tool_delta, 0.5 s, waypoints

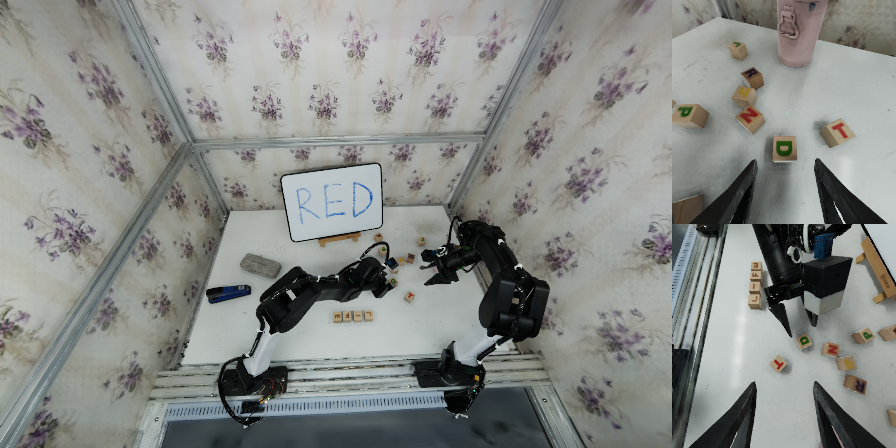R 302 749 420, -65 76 -2, -4 -1 100, 52. L 198 851 453, 74 57 35, 44 -2 -90, 52. Camera 910, 0 76 66, 100 0 0

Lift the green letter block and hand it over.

R505500494502508501501 L512502507502507500501
